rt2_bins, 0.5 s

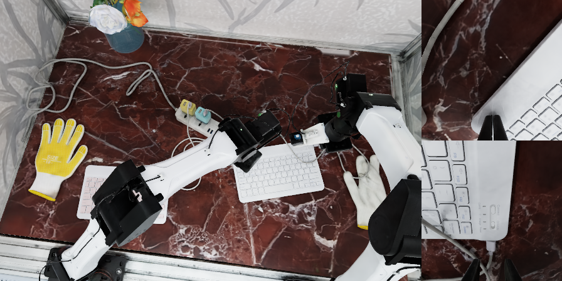R 406 -290 36, 1 0 -100, 96 29 1, 25. L 340 -61 20, 14 -10 -99, -57 -82 0, 0. Camera 141 2 777, 29 3 -96, 12 -99 0

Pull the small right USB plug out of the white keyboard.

0 128 128 121 128 128 127 185 128 128 128 128 128 129 255
